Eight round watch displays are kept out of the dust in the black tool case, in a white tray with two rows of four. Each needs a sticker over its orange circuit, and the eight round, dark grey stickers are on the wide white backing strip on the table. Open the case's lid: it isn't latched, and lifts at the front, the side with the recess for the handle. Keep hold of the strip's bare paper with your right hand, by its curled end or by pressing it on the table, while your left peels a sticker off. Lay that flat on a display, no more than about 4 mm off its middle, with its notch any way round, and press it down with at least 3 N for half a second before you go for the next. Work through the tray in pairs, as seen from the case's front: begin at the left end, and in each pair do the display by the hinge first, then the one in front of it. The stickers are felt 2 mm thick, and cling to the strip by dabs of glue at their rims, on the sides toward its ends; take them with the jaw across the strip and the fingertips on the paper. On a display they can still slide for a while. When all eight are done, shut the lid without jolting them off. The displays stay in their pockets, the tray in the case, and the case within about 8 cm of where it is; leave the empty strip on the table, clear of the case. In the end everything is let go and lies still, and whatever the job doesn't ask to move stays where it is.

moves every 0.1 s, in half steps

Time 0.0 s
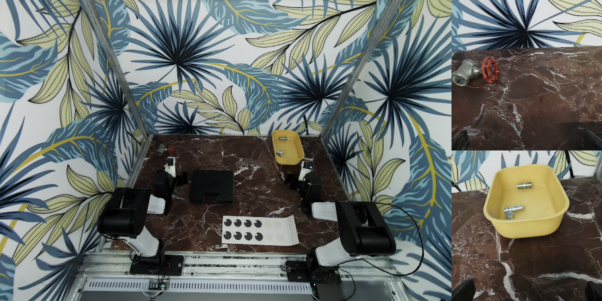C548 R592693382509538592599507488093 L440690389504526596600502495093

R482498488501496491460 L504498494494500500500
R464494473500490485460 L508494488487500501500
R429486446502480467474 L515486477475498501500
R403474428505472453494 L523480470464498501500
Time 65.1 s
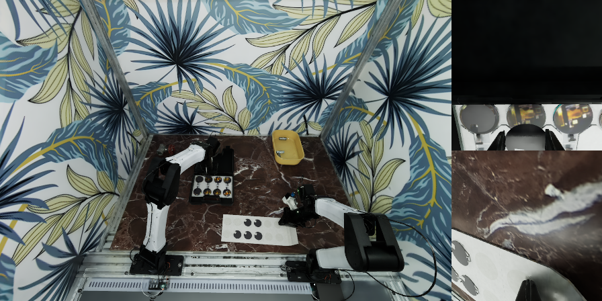C548 R565718330450586505586550494000 L479705389500598517600501495033

R511518483493500492500 L498552494
R511516483493500492500 L497550493494500502500
R511516483493500492500 L497548493494500502500
R511518483493500492500 L497546493494500502500
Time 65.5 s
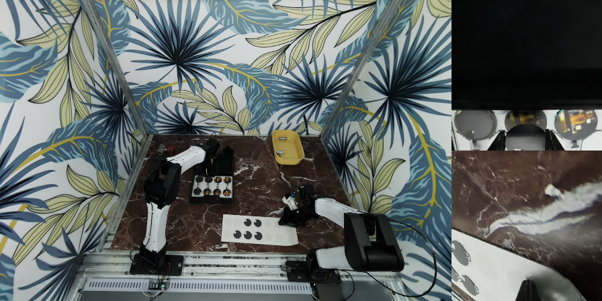C548 R565718330450586505586550494000 L479707389500598517600501495033

R511516483493500492500 L498540494495500504500
R511518483493500492500 L497538493495500504500
R511518483493500492500 L494538491493500505500
R511518483493500492500 L493538492493500505500
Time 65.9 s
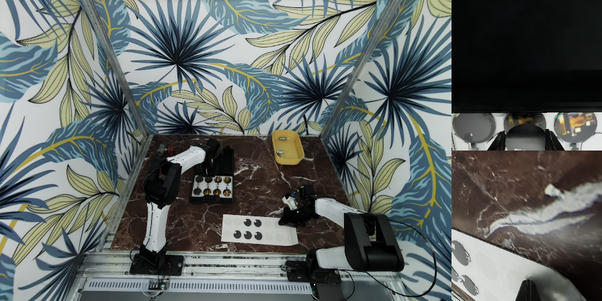C548 R565718330450586505586550494000 L479708389500598518600500495033

R509516484493500492500 L494538491493500505500
R509516484493500492500 L494532491493500505500
R511518483493500492500 L496518495
R511518483493500492500 L498504501
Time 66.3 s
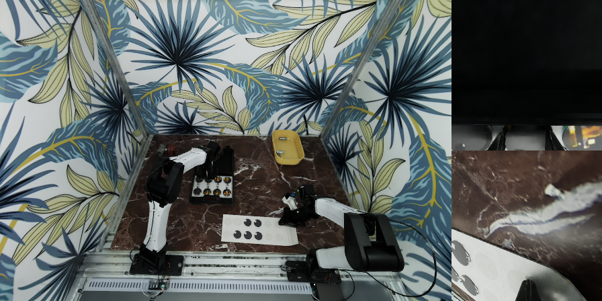C548 R565718330450586505586550494000 L478712388499599514600502495033

R511518483493500492500
R511516483493500492500
R511516483493500492500
R511518483493500492500
R511518483493500492500
R511518483493500492500 L499500503502500499517
R511518483493500492500 L499500503502500499517
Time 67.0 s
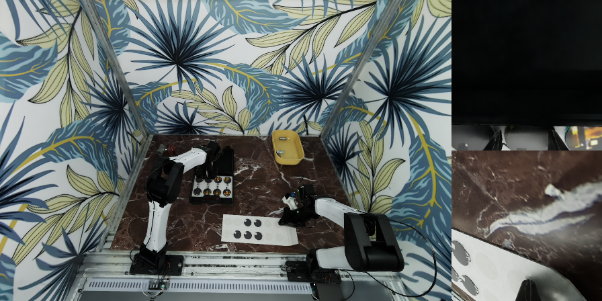C548 R565718330450586505586550494000 L477712388497599515600504496043

R511518483493500492500 L501500502501500497511
R511518483493500492500 L511500500
R511516483493500492500 L511500502
R511516483493500492500 L511500500
R511518483493500492500 L509488501
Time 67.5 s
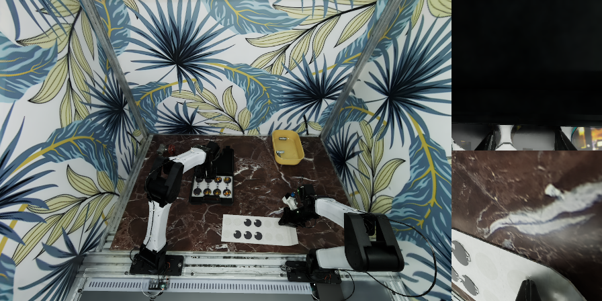C548 R565718330450586505586550494000 L477712388496599515600504496049

R511518483493500492500 L507478502
R511516483493500492500 L509472501494502491500
R511518483493500492500 L511466500487502488500
R511518483493500492500 L525466499482502486500
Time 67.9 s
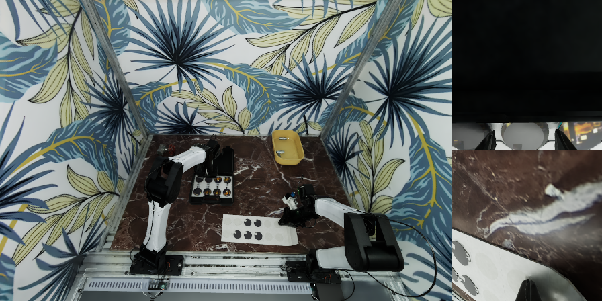C548 R565718330450586505586550494000 L480710390502599514600498496049

R511518483493500492500 L531476492476502488500
R509516484493500492500 L528496478471502492500
R511518483493500492500 L525508471469502493500
R511518483493500492500 L512510471475502497500
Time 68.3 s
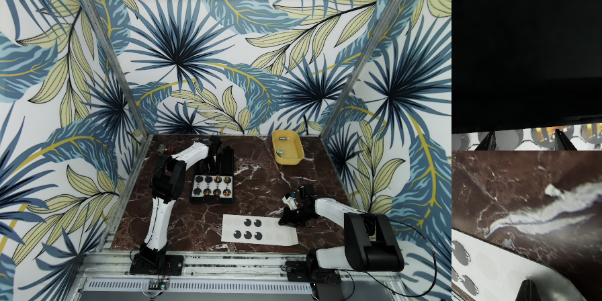C548 R565718330450586505586550494000 L485710391509599506600492495049

R511518483493500492500 L504508477483500500500
R511518483493500492500 L498506479488500503500
R511516483493500492500 L496504484491500504500
R511518483493500492500 L494510485493500503500
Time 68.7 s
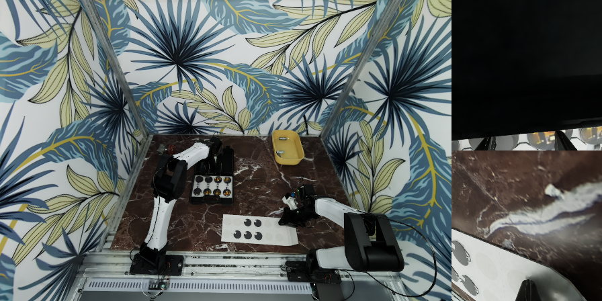C548 R565718330450586505586550494000 L485711390510599503599490495049

R511518483493500492500 L494516485493500503500
R511516483493500492500 L493526483493500503500
R511516483493500492500 L491536482491500506500
R511518483493500492500 L490534480491500506500
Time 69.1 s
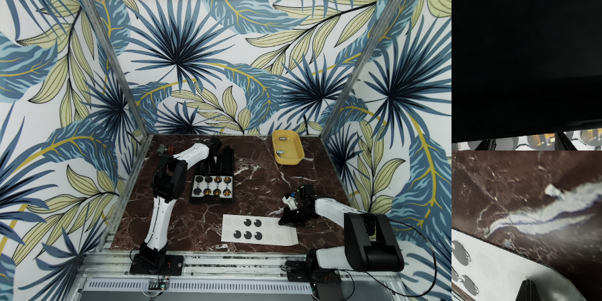C548 R565718330450586505586550494000 L485712390510599504599490495049

R511518483493500492500 L492534480490500506500
R511518483493500492500 L492534480490500506500
R511518483493500492500 L490534480490500506500
R511518483493500492500 L490534480490500506500
R511518483493500492500 L490534480490500506500
R511516483493500492500 L490534480488500507500
R511518483493500492500 L490534480488500507500
R511518483493500492500 L490534480488500507500
R511516483493500492500 L490534480488500507500
R511518483493500492500 L490534480488500507500
R511518483493500492500 L490534480488500507500
R511516483493500492500 L490534480488500507500
R511516483493500492500 L490534480488500507500
R511516483493500492500 L490534480488500507500
R511518483493500492500 L490534480488500507500
R511518483493500492500 L490534480488500507500
R511518483493500492500 L500500500500500500500
R511518483493500492500
R511516483493500492500
R511518483493500492500
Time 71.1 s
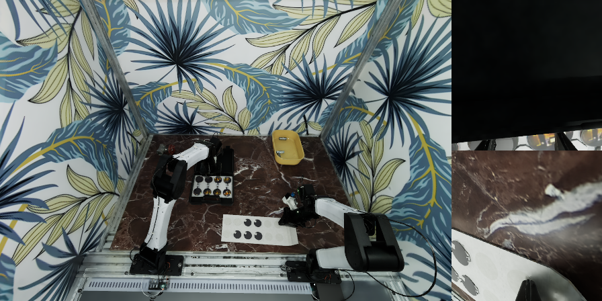C548 R565718330450586505586550494000 L486712390511599504599490495049

R511518483493500492500
R511518483493500492500
R511516483493500492500
R509516484493500492500
R511518483493500492500
R511518483493500492500
R511518483493500492500
R511518483493500492500
R511516483493500492500 L499496498
R511518483493500492500 L499492498
R511516483493500492500 L499468498500506500500
R511518483493500492500 L500444500500512500500
R511518483493500492500 L511408474504540500500
R511518483493500492500 L520380447506564500500
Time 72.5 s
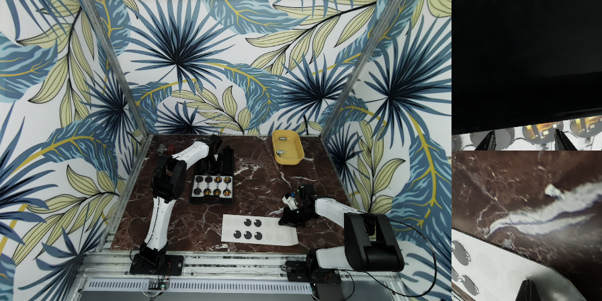C548 R565718330450586505586550494000 L487707390512599505599489487049

R511516483493500492500 L536400389507590502500
R511516483493500492500 L552420353511608500500
R511518483493500492500 L558450329511616500500
R511518483493500492500 L560470335513620499500
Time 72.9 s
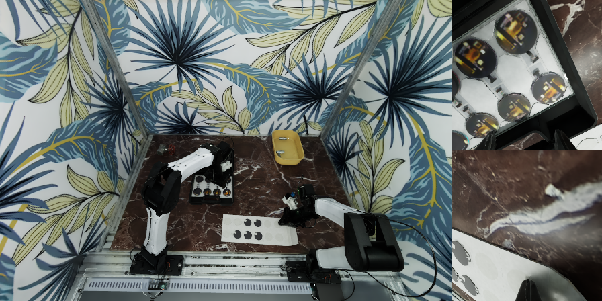C548 R565718330450586505586550494000 L496699366512599501579491440049

R511516483493500492500 L561478347514618497500
R511518483493500492500 L561476354517618495500
R511518483493500492500 L561472354517616493500
R511516483493500492500 L561472354517616493500
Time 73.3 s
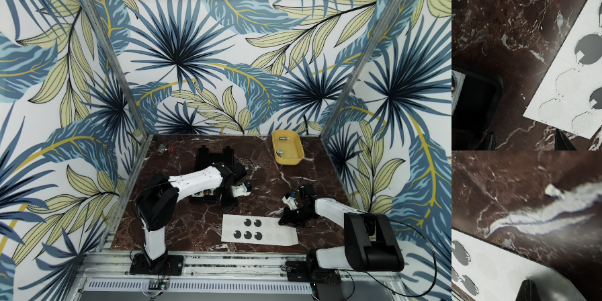C548 R565718330450586505586550494000 L506700343513599498537493407049

R511518483493500492500 L556486362517608493500
R511518483493500492500 L550502369515600494500
R511518483493500492500 L533534408511570496500
R511516483493500492500 L522558442509542496500
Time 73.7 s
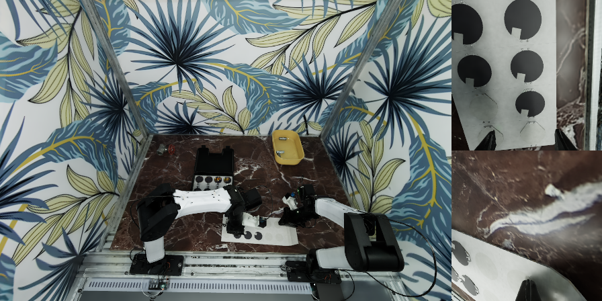C548 R565718330450586505586550494000 L515704317513599494482497402049

R511516483493500492500 L512554480509518496500
R511518483493500492500 L511546500507508497500
R511518483493500492500 L511528506507504495500
R511518483493500492500 L509520507505504496500
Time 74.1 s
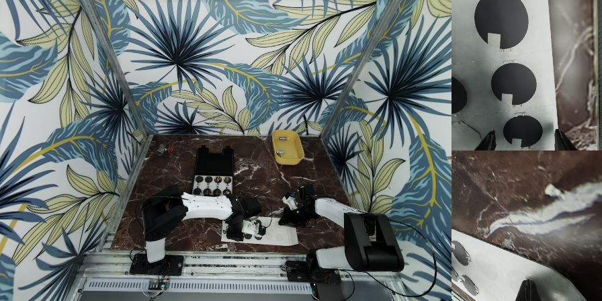C548 R565718330450586505586550494000 L516713315515599496478499402049

R511516483493500492500 L503514503
R511518483493500492500 L501512502
R511518483493500492500 L498510501
R511518483493500492500 L496510501
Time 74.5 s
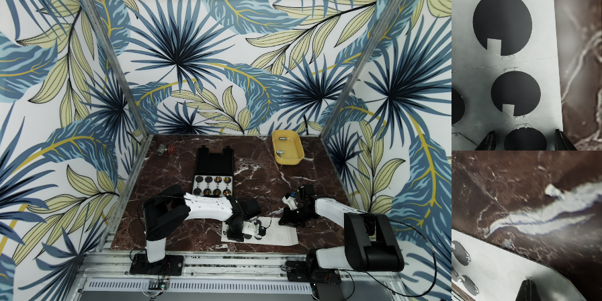C548 R565718330450586505586550494000 L517715316516599497478500402049

R511518483493500492500 L496508501
R511518483493500492500 L496506500
R511518483493500492500 L494506500
R511518483493500492500 L494506500
R511518483493500492500 L494506500
R511516483493500492500 L494506500
R511516483493500492500 L496506500
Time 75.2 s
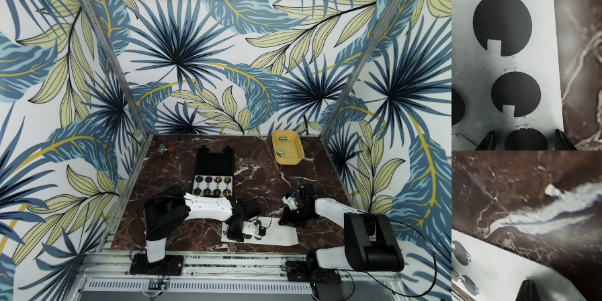C548 R565718330450586505586550494000 L517715316516599497478501403049

R511518483493500492500 L496506500
R511516483493500492500 L496506500
R511518483493500492500 L496506500
R511518483493500492500 L496506500
R511518483493500492500 L496506500
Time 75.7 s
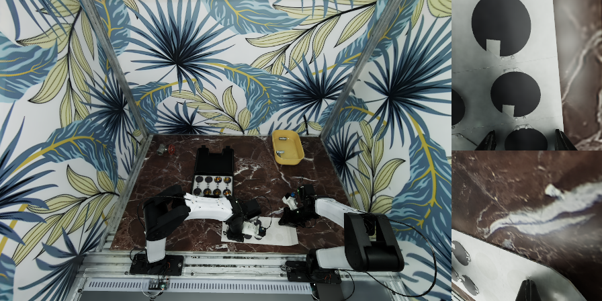C548 R565718330450586505586550494000 L517715316516599497477501403049

R511516483493500492500 L496506500
R511518483493500492500 L496506500499500503495
R511516483493500492500 L496506500499500503495
R511518483493500492500 L496506500499500503492
R511518483493500492500 L495506498499500503492
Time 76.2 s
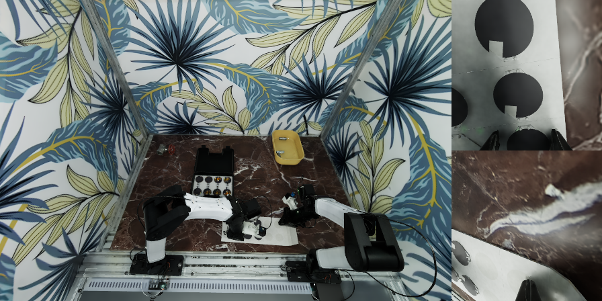C548 R565718330450586505586550494000 L517715316516599498477502403043

R511518483493500492500 L492506497497500503492
R509516484493500492500 L492506497498500505492
R511518483493500492500 L490506497498498505492
R511518483493500492500 L491506499498498505492
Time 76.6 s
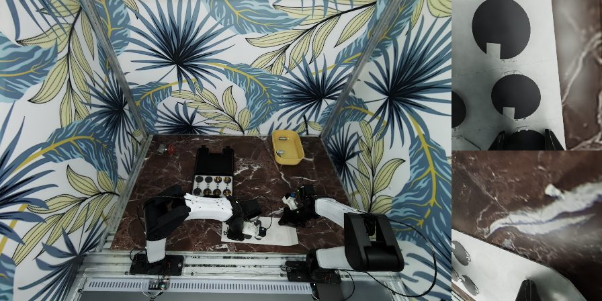C548 R565718330450586505586550494000 L517715316517599497476502403032

R511518483493500492500 L491506499500498504492
R511516483493500492500 L492506501500498504495
R511516483493500492500 L492506501500498504495
R511518483493500492500 L491504499491498506506
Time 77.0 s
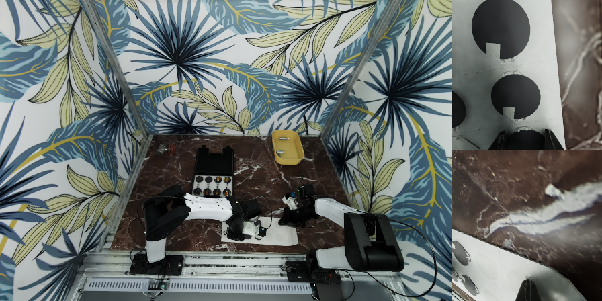C548 R565718330450586505586550494000 L517715316517599497476501403032

R511518483493500492500 L492502501484498508500
R511518483493500492500 L493500498472498511500
R511516483493500492500 L493498498462498513500
R511518483493500492500 L493498498461498511500
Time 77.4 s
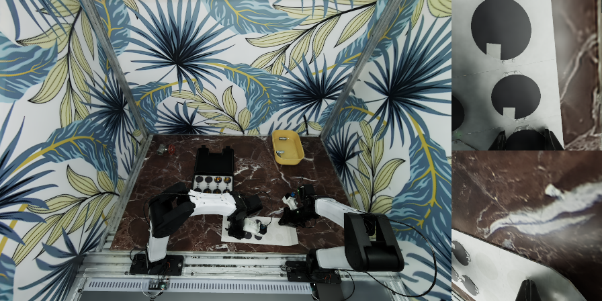C548 R565718330450586505586550494000 L517714316513598486477489403032

R511518483493500492500 L493498498461500511500
R511518483493500492500 L492476497475496508500
R511516483493500492500 L492456497485490506500
R511518483493500492500 L490408502496476506500
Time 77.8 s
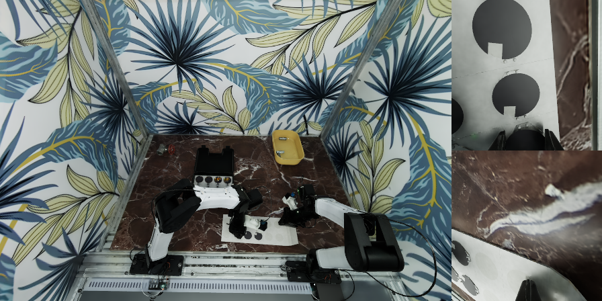C548 R565718330450586505586550494000 L517713316510596475479477405032

R511518483493500492500 L490358508500462504500
R511516483493500492500 L464356551507430506500
R511518483493500492500 L434372588514400508500
R511518483493500492500 L398422619514378514500
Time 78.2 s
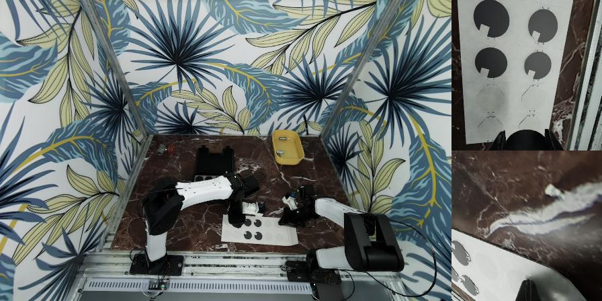C548 R565718330450586505586550494000 L513698326516597483511481402032

R511516483493500492500 L388462630513370516500
R511518483493500492500 L385486629513368516500
R511518483493500492500 L395486633518368514500
R511518483493500492500 L402480639524368512500
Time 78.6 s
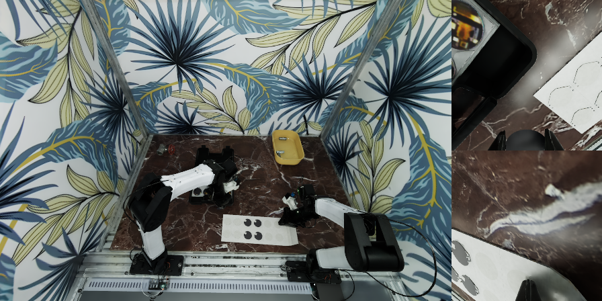C548 R565718330450586505586550494000 L497699344511599494564489424032

R511516483493500492500 L404474643526368511500
R511518483493500492500 L409488635525376509500
R511518483493500492500 L414504632525382509500
R511518483493500492500 L448522591519418505500
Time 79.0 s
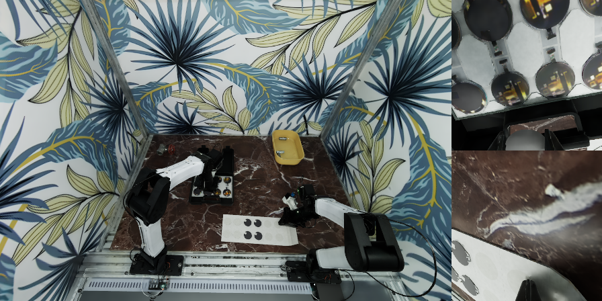C548 R565718330450586505586550494000 L480703366501600508598501480032

R511516483493500492500 L475530557516450502500
R511518483493500492500 L495508532514474499500
R511518483493500492500 L498496516510486498500
R511518483493500492500 L499484513508490499500
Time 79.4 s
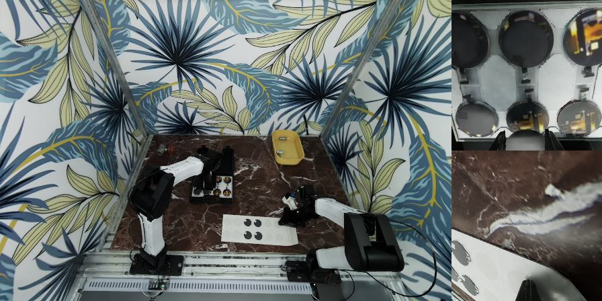C548 R565718330450586505586550494000 L478708370499599512600502493032

R511516483493500492500 L498482511506492500500
R511516483493500492500 L497482508504492500500
R511518483493500492500 L496482506504494500500
R511518483493500492500 L496482506504494500500
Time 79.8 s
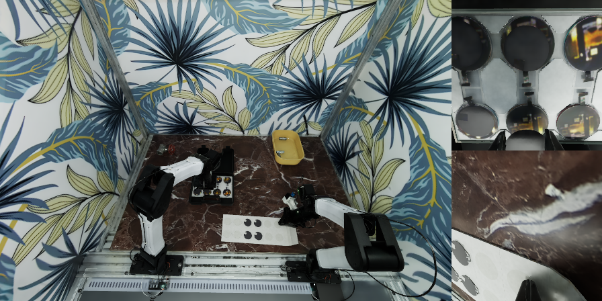C548 R565718330450586505586550494000 L478707370499599513600502496032

R511518483493500492500 L498484505
R511518483493500492500 L500482506
R511518483493500492500 L500484506
R511518483493500492500 L502484506
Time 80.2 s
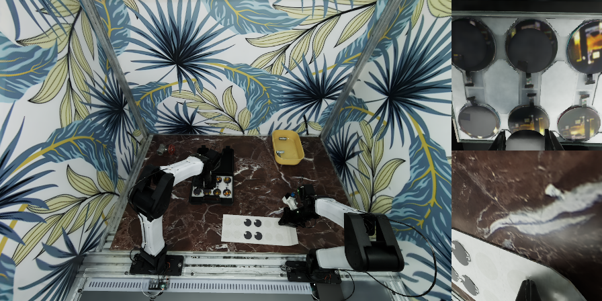C548 R565718330450586505586550494000 L478707371498599514600502497032

R511518483493500492500 L501486504
R511516483493500492500 L501490502
R511518483493500492500 L500496500
R511518483493500492500
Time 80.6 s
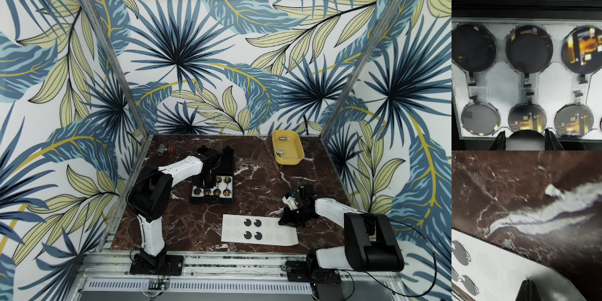C548 R565718330450586505586550494000 L478705371499599515600502497032

R511518483493500492500
R511516483493500492500
R511518483493500492500
R511518483493500492500 L500512500
R511518483493500492500 L502520499
R511518483493500492500 L502526499
R511518483493500492500 L501530497
R511518483493500492500 L498536494
R511516483493500492500 L497542493
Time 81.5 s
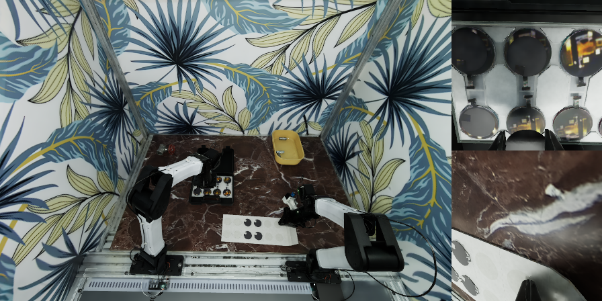C548 R565718330450586505586550494000 L478706372500599517600501497032

R511518483493500492500 L496546491
R511518483493500492500 L497540493
R511518483493500492500 L497540493495502504500
R511518483493500492500 L496540491495502504500
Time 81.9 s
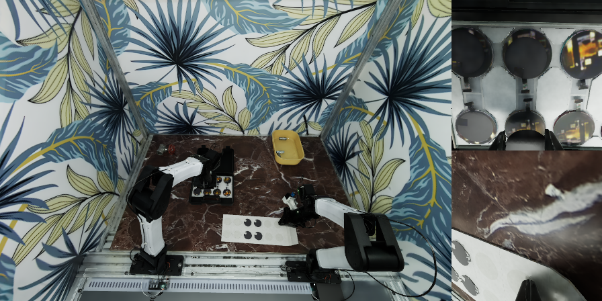C548 R565718330450586505586550494000 L478707372500598517600500497032

R511518483493500492500 L494540491493502505500
R511518483493500492500 L494538490493502505500
R511516483493500492500 L496536489493502505500
R511516483493500492500 L496534491493500505500
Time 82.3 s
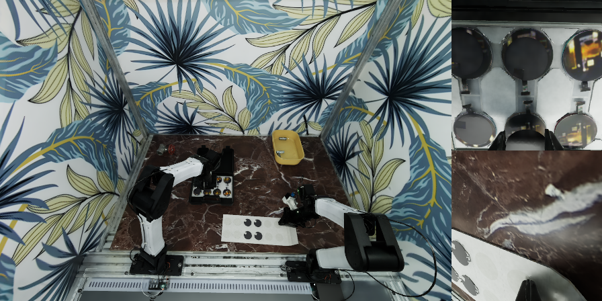C548 R565718330450586505586550494000 L478708372500598517600501497032

R511518483493500492500 L496532489493500505500
R511516483493500492500 L496532489493502505500
R511518483493500492500 L496526491494502502500
R511518483493500492500 L497516493
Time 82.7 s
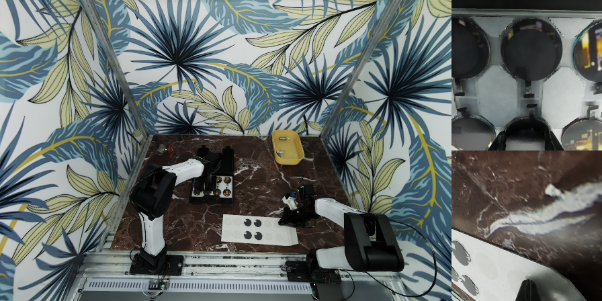C548 R565718330450586505586550494000 L478711371498599515600502497032

R511518483493500492500 L501506497
R511516483493500492500
R511518483493500492500
R511518483493500492500
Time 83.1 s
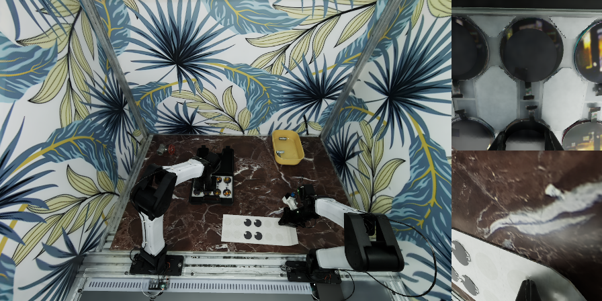C548 R565718330450586505586550494000 L478712371498599515600502497032

R511518483493500492500
R511518483493500492500 L502502499
R511516483493500492500 L504502500
R511516483493500492500 L504502500
R511518483493500492500 L504500500
R511518483493500492500 L504496500
R511518483493500492500 L504496500
R511516483493500492500 L504496500
R511518483493500492500 L505498502
R511518483493500492500 L505498502
R511518483493500492500 L505496502
R511518483493500492500 L503496503
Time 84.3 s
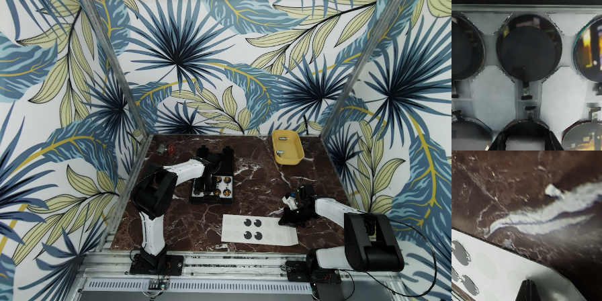C548 R565718330450586505586550494000 L478712371498599514600502496032

R511518483493500492500 L503496503
R511518483493500492500 L501498504
R511518483493500492500 L500498504
R511516483493500492500
R511516483493500492500
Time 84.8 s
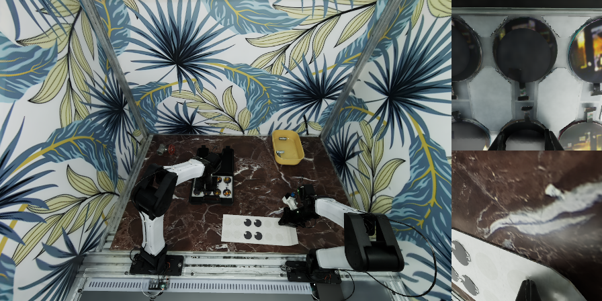C548 R565718330450586505586550494000 L478712371499599515600502496032

R511518483493500492500
R511518483493500492500
R511518483493500492500
R511518483493500492500 L498500501501498502518
R511518483493500492500 L498500501501498502518
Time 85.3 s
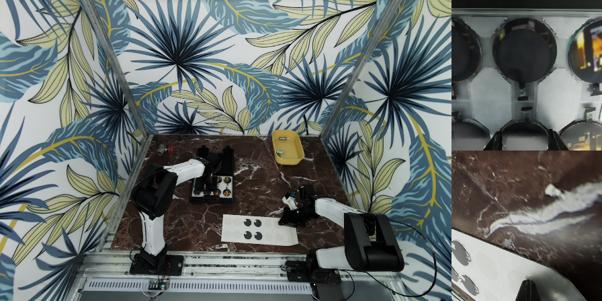C548 R565718330450586505586550494000 L478712371499599515600502496038

R511518483493500492500 L498500501500498500511
R511518483493500492500
R511516483493500492500
R511516483493500492500
R511518483493500492500 L498488501
R511518483493500492500 L496478501
R511518483493500492500 L500472500501500497500
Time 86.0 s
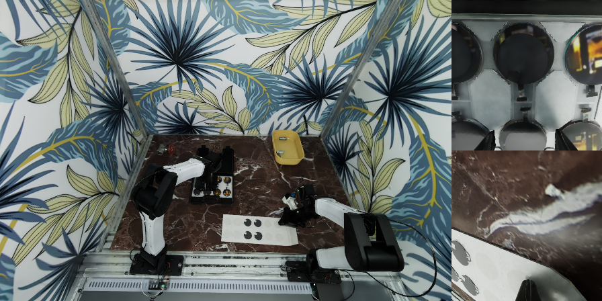C548 R565718330450586505586550494000 L479711372499599515600501497049

R511518483493500492500 L501472497500500494500
R511518483493500492500 L516476492500502489500
R511518483493500492500 L533474491500502485500
R511518483493500492500 L540478493502500482500
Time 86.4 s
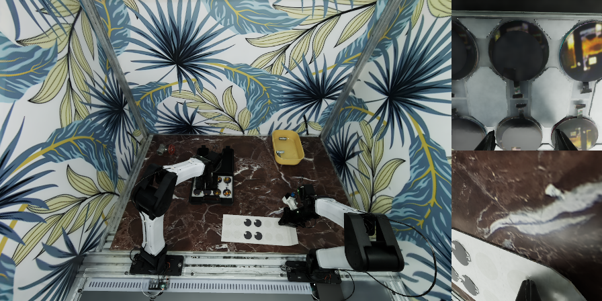C548 R565718330450586505586550494000 L480711371501599514600499497049

R511516483493500492500 L543482494502500482500
R511516483493500492500 L535490495502500484500
R511518483493500492500 L525496497504500488500
R511518483493500492500 L515500500503500492500
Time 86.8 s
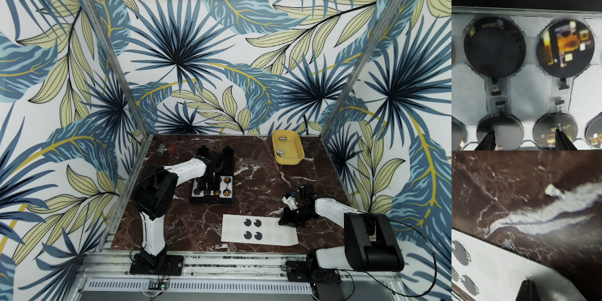C548 R565718330450586505586550494000 L484710371506599514600494498049

R511518483493500492500 L509506496502502495500
R511518483493500492500 L505512491
R511518483493500492500 L504520488
R511516483493500492500 L502530484
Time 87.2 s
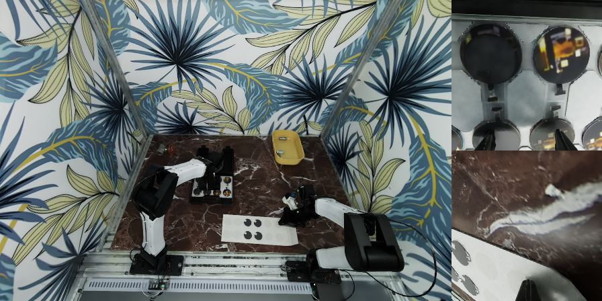C548 R565718330450586505586550494000 L484711372507599516600493498049

R511518483493500492500 L500536483
R511518483493500492500 L500530483
R511516483493500492500 L500530483
R511518483493500492500 L502530482
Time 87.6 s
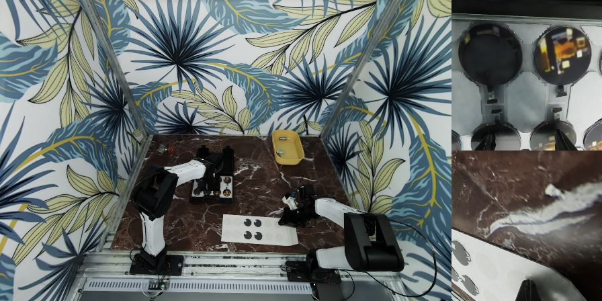C548 R565718330450586505586550494000 L484711372508598517600493498049

R511518483493500492500 L501530480495502498500
R511518483493500492500 L499530481495502498500
R511518483493500492500 L501530480495502498500
R511518483493500492500 L499530481494502500500
